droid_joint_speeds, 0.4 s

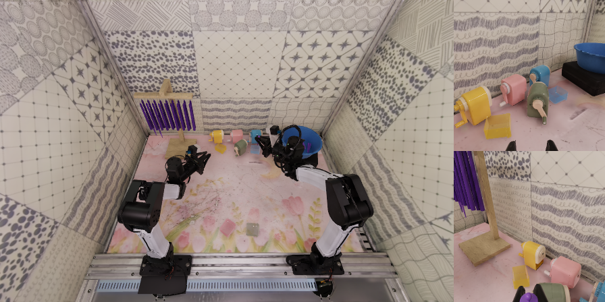R joints 14 103 61 39 -33 -1, 480 -90 244, 69 72 -4, 72 -69 -2, 8. L joints -8 101 39 59 35 2, 434 155 179, 74 -67 -3, -67 -75 2, 22. Camera -119 61 881, 63 0 -77, 0 -100 0

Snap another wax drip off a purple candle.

[-0.46, -0.05, 0.17, -0.46, 0.25, -0.06, 1.00, 0.41, 0.27, 0.15, 0.15, -0.45, -0.01, 0.76]
